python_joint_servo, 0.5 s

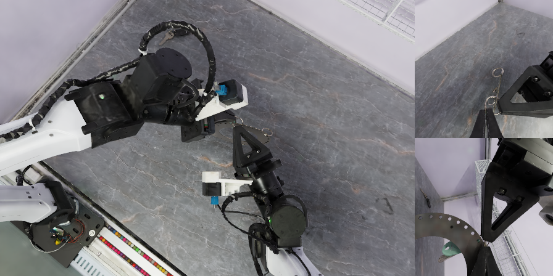R joints 39 119 46 88 -22 -76, 348 59 189, 46 85 25, 1 -28 96, 2. L joints -23 80 60 -18 20 18, 356 93 207, 54 -61 -58, -76 -65 -4, 1. Camera 169 7 769, 22 16 -96, 58 -81 0
right.servo_j([0.676, 2.077, 0.806, 1.539, -0.382, -1.319])
right.gripper.move(0.002)
left.servo_j([-0.397, 1.390, 1.056, -0.317, 0.350, 0.313])
left.gripper.move(0.001)

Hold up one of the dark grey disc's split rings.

right.servo_j([0.673, 2.077, 0.783, 1.492, -0.377, -1.312])
right.gripper.move(0.000)
left.servo_j([-0.384, 1.404, 1.067, -0.291, 0.357, 0.329])
left.gripper.move(0.000)
